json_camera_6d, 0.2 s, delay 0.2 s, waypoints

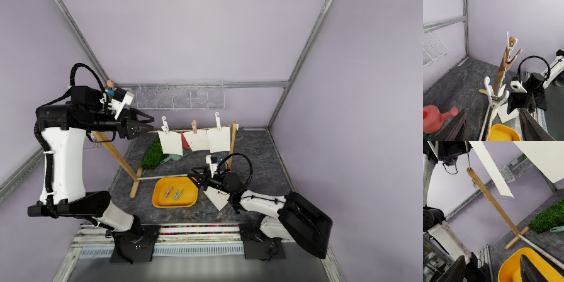R -88 143 573, -94 -33 7, 14 -20 97, 62. L -225 -64 464, 94 -2 35, 29 60 -74, 58. Camera 792, 0 -64 -77
{"right": {"position": [-0.088, 0.143, 0.573], "rotation": [0.307, -0.923, -0.232, 0.137, -0.199, 0.970], "gripper": 0.062}, "left": {"position": [-0.225, -0.064, 0.464], "rotation": [0.196, -0.796, -0.572, 0.290, 0.604, -0.742], "gripper": 0.058}}

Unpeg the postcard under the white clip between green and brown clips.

{"right": {"position": [-0.101, 0.104, 0.546], "rotation": [0.505, -0.820, -0.269, 0.056, -0.280, 0.958], "gripper": 0.062}, "left": {"position": [-0.217, -0.068, 0.470], "rotation": [0.118, -0.804, -0.582, 0.163, 0.594, -0.788], "gripper": 0.059}}
